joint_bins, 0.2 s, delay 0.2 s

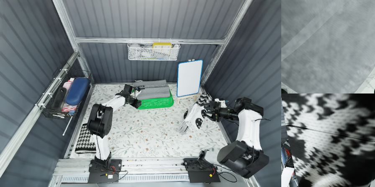R joints -36 72 72 -83 -59 9, 248 -304 271, 55 67 -50, -33 -37 -87, 50. L joints -18 109 77 -23 13 18, 447 115 89, 46 -40 -79, -64 -77 2, 90. Camera -131 90 864, 65 -1 -76, -1 -100 1

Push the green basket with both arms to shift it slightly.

128 128 128 128 128 128 111 127 132 130 129 127 127 255
